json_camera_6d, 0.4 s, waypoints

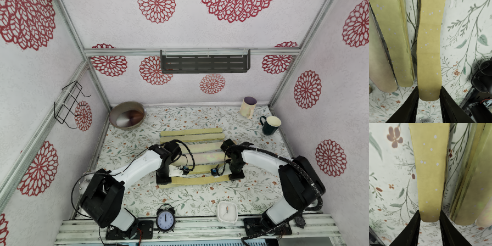R 245 276 893, 2 66 75, -13 -74 66, 35. L -96 275 838, -1 64 77, 12 76 -64, 35. Camera 892, 0 -63 -77
{"right": {"position": [0.245, 0.276, 0.893], "rotation": [-0.992, 0.109, -0.066, -0.126, -0.742, 0.658], "gripper": 0.035}, "left": {"position": [-0.096, 0.275, 0.838], "rotation": [0.993, -0.082, 0.088, 0.120, 0.762, -0.636], "gripper": 0.035}}

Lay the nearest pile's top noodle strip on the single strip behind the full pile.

{"right": {"position": [0.245, 0.233, 0.849], "rotation": [-0.993, 0.098, -0.066, -0.117, -0.761, 0.638], "gripper": 0.024}, "left": {"position": [-0.114, 0.265, 0.822], "rotation": [0.994, -0.070, 0.080, 0.105, 0.759, -0.642], "gripper": 0.024}}
